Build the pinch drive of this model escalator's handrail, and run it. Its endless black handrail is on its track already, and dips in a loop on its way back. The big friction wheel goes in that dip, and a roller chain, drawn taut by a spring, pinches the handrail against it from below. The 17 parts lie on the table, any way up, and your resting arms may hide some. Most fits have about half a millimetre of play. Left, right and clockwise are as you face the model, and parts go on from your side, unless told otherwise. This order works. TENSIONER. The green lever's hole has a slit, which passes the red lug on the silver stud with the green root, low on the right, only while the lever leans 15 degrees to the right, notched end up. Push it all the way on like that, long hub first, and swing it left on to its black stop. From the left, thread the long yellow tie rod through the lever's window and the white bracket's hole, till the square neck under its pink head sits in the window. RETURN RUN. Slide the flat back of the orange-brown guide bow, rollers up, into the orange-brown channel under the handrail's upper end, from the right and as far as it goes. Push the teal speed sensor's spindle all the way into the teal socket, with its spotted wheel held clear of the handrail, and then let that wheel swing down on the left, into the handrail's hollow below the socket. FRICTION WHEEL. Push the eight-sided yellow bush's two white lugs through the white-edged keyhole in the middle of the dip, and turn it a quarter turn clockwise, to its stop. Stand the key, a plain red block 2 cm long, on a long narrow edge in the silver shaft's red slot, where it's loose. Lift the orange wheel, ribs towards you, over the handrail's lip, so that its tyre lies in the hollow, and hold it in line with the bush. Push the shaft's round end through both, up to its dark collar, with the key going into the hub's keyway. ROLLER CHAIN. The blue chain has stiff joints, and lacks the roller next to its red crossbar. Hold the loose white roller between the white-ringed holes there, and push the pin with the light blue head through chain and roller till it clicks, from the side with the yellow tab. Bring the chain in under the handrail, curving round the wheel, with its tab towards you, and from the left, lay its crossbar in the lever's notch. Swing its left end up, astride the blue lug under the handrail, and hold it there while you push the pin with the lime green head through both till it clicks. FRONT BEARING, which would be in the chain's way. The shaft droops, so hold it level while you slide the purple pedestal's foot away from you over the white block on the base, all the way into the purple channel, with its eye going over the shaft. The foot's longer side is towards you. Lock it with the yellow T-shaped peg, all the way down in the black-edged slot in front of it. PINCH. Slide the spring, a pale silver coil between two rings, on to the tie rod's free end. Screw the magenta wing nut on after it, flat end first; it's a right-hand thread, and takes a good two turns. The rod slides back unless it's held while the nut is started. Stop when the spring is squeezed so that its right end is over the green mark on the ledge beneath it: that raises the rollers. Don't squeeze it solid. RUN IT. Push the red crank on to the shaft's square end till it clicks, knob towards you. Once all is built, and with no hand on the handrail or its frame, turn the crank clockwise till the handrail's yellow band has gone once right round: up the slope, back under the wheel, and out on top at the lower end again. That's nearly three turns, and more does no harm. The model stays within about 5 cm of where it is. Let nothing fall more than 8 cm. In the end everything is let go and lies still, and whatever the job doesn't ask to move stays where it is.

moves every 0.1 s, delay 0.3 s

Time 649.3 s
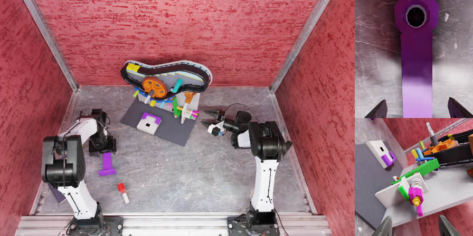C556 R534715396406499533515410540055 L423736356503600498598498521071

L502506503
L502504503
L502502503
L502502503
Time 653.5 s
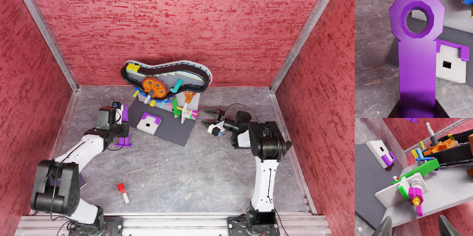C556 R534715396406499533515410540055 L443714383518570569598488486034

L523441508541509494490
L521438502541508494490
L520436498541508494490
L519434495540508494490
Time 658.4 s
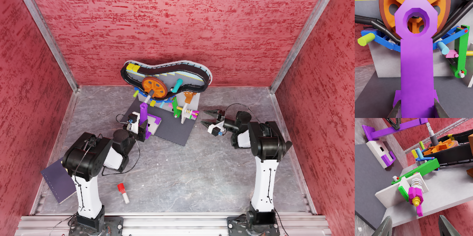C556 R534715396406499533515410540055 L465714392540507591592500460034

L493512491494500502490
L495522492492500502490
L497527493491500502490
L498529495491500502490
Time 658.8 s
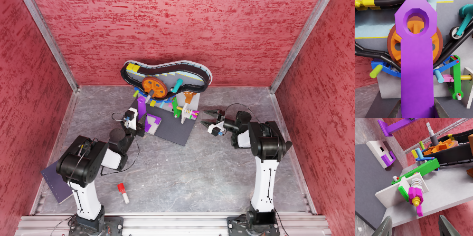C556 R534715396406499533515410540055 L465700392540493591592502460034

L498534497491500503490
L499539498490500503490
L499539498489500503490
L499537498490500503490
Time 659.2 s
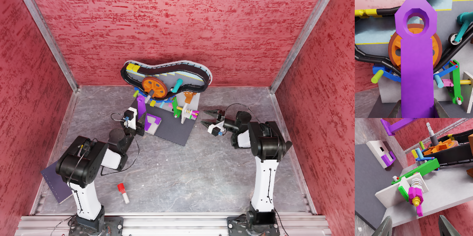C556 R534715396406499533515410540055 L465698391540489591592502460034

L499535498491500502490
L500536499490500502490
L500537499489500503490
L499534498489500503490
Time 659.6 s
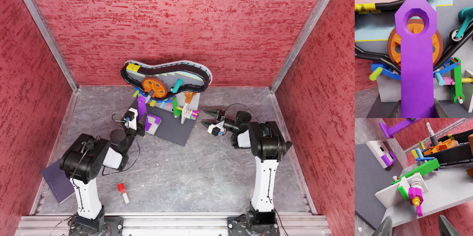C556 R534715396406499533515410540055 L465701392540489591592502460034

L498533497489500503490
L498534496489500503490
L498535495488500503490
L497535495488500503490
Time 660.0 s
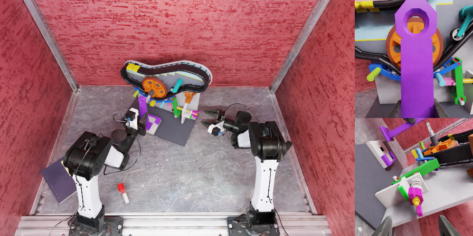C556 R534715396406499533515410540055 L466702394540488591592502460034

L497534495488500503490
L497533495488500503490
L497529495489500503490
L498521497492500502490
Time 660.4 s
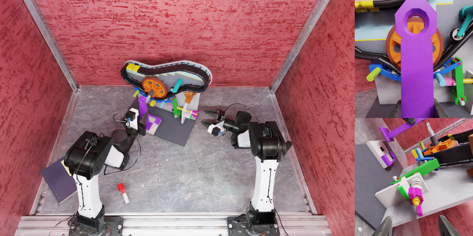C556 R534715396406499533515410540055 L466702394540488591592502460034

L498512499495500501490
L499505500
hold
hold
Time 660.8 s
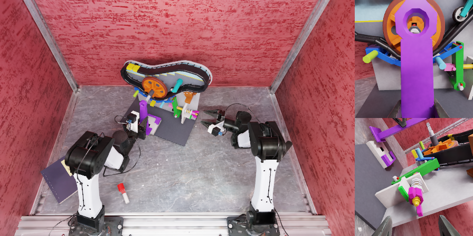C556 R534715396406499533515410540055 L465709393540497591591501460034

L500497500
L500497500
L500497500
L500497500
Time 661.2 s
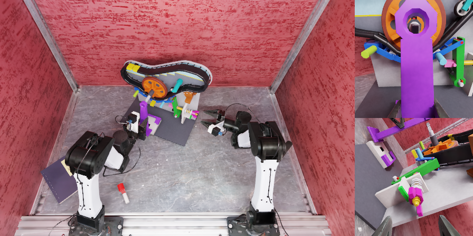C556 R534715396406499533515410540055 L465711393540499591591501460034

L500497500
L500498500
L500498500
L500497500
L500498500
L500498500
L500498500
L500498500
L500498500
L500498500
L498499501502499500490
L496500501
L497501501
L499504501
L499507502
L500508502
L500507502
L501506503
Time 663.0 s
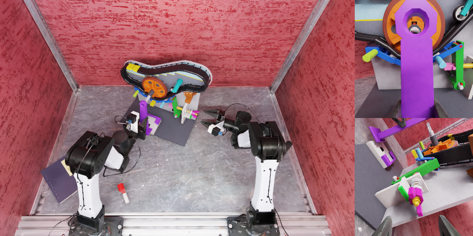C556 R534715396406499533515410540055 L465709392540496591591501460034

L501505503
L502504504
L502503504
L502502505
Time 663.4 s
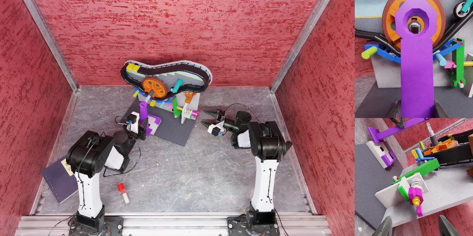C556 R534715396406499533515410540055 L465711392540497591591501460034

L501501506501500500490
L501501507
L502501507
L503501507
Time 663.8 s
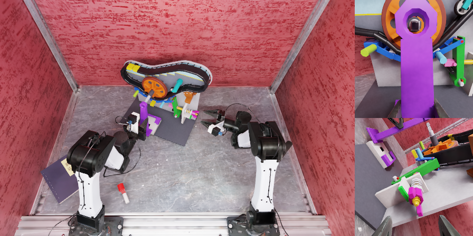C556 R534715396406499533515410540055 L465712393540498591591501460034

L502501507502500500490
L502501507
L503502508
L503501508
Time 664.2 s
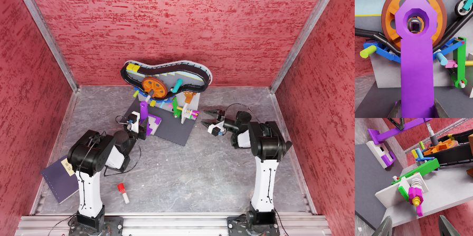C556 R534715396406499533515410540055 L466711394540497591591501460034

L503500509502500499490
L503502510
L503503510502500499490
L503501510
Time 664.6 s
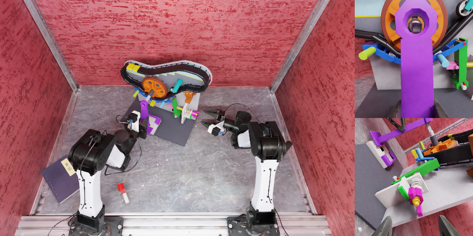C556 R534715396406499533515410540055 L466711395540496591591501460034

L503500509
L504500509503500499490
L504500509
L504500509
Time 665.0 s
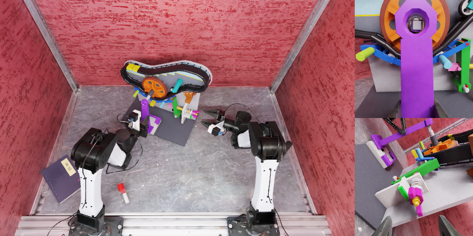C556 R534715396406499533515410540055 L467712397540495591591501460034

L503500507
L503500507
L503500506
L503500506
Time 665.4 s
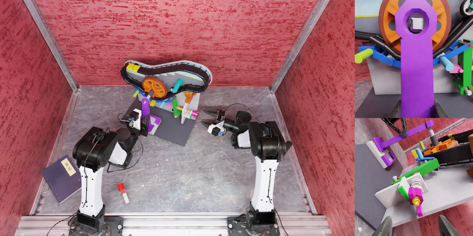C556 R534715396406499533515410540055 L467712399541494591591501459034

L502500505
L502500504
L502500504
L502500504
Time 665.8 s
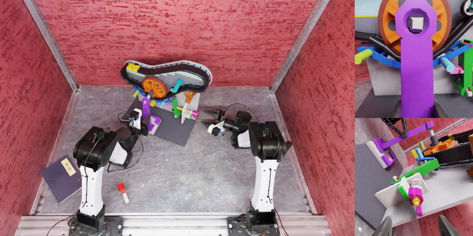C556 R534715396406499533515410540055 L467712399541493591591501459034

L502500504
L501500502
hold
hold
hold
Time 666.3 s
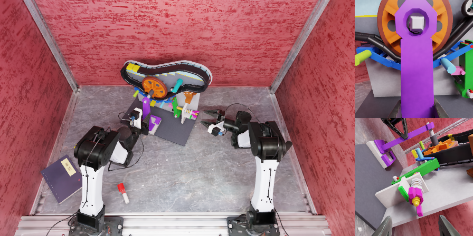C556 R534715396406499533515410540055 L468712400541493591591501459034

L500500500501499500514
L500500500501500500508
L500500500500500500507
L500504499
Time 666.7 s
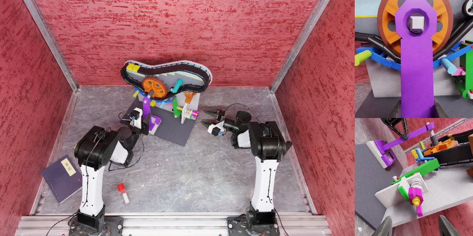C556 R534715396406499533515410540055 L468712400540492591591501460034

L500509499497500501500
L500509499497500501500
L500509499497500501500
L500509499496500502500
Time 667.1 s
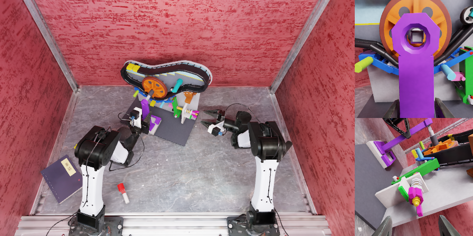C556 R534715396406499533515410540055 L468710401540489591592502460042

L500508499495500502500
L500507499494500502500
L500503499494499502500
L501497499496499502500
L501490499498499502500
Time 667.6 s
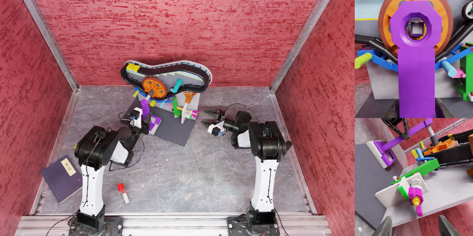C556 R534715396406499533515410540055 L468711401540491591592501460042

L500487499
L499488499
L499489499502500500460
L500489499503500500460
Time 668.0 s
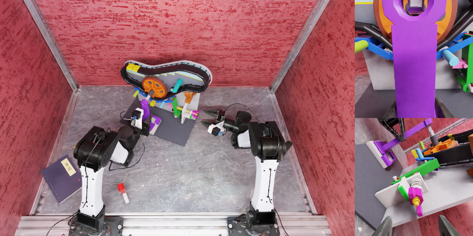C556 R534715396406499533515410540055 L468715400539499592592500461042

L500488500503500500465
L500488500503500500465
L501489500503500500465
L501490501504500499490
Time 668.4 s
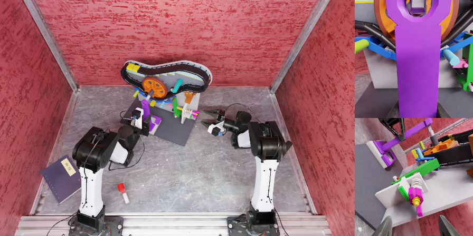C556 R534715396406499533515410540055 L468715400539501592592500461036

L501490501504501499490
L501490501504501499490
L501490501504501499490
L500491501504500499490
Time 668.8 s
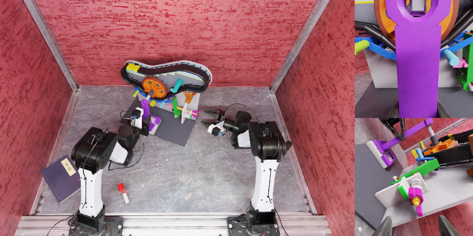C556 R534715396406499533515410540055 L468714400539502592592501461036

L500491501504500499490
L500491501504500499490
L500491501503500499490
L500492501503500499490
L500492501503500499490
L500492501503500499490
L500493501
L500493501
L500494501
L500494501
L500494501
L500495501
L500496501502499499490
L500497500501498499490
L500499500
L501500500501497499490
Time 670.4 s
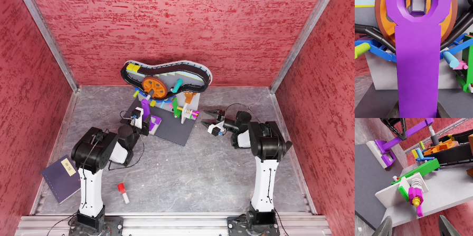C556 R534715396406499533515410540055 L468714400539501592592501461036

L501501499500497499490
L501502499500496499490
L501503499500497499490
L500504499500497499490
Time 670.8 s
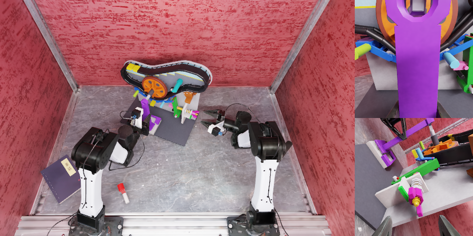C556 R534715396406499533515410540055 L468713400538500593593501462036

L501505498500497499490
L501506498499497499490
L500506498499496499490
L500506498
